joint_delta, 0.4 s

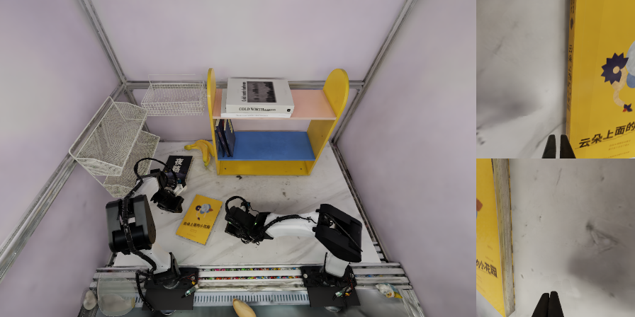R joints 65 103 57 -10 4 80, 181 79 39, 29 47 -84, -20 -83 -53, 0. L joints 13 96 59 -58 17 33, 266 313 46, 0 -30 -95, -33 -90 28, 0. Camera -117 50 893, 63 -1 -78, -1 -100 0

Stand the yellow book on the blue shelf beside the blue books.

R501574549545495498500 L508520466571499505500
